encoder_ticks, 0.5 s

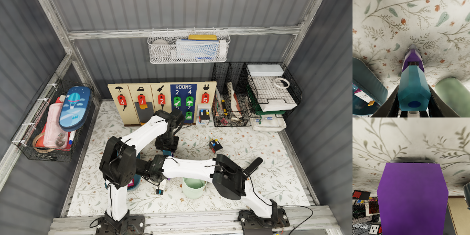R joints 71 134 110 -61 36 -99, 243 109 71, 57 -12 -81, 21 98 1, 24. L joints -35 113 94 -72 -2 -22, 303 98 104, -2 3 -100, -23 -97 -3, 42. Camera -112 57 900, 61 -1 -79, -4 -100 -2
2854,3569,3301,1356,2458,926,24,1652,3336,3113,1226,2026,1797,42

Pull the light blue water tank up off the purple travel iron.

2858,3572,3306,1353,2464,929,0,1654,3309,3121,1210,2034,1800,0
